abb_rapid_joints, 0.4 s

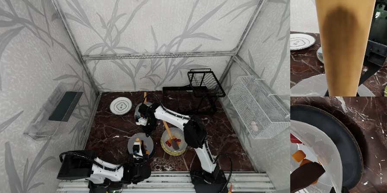R joints 47 124 107 -73 -20 -3, 241 42 91, -25 23 -94, 72 -60 -34, 6. L joints -90 78 17 34 -84 -34, 165 85 149, 99 -10 -5, -10 -99 12, 17. Camera -132 36 904, 67 1 -75, -3 -100 -4
T_ROB_R: MoveAbsJ [47.4,124.2,106.9,-73.1,-20.2,-2.8], vmax, fine, tool0;
T_ROB_R: g_MoveTo 6.4;
T_ROB_L: MoveAbsJ [-90.4,77.7,17.1,33.6,-83.8,-33.8], vmax, fine, tool0;
T_ROB_L: g_MoveTo 16.6;

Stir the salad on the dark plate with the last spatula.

T_ROB_R: g_MoveTo 1.7;
T_ROB_L: MoveAbsJ [-90.9,69.8,12.1,31.3,-82.4,-13.5], vmax, fine, tool0;
T_ROB_L: g_MoveTo 0.0;
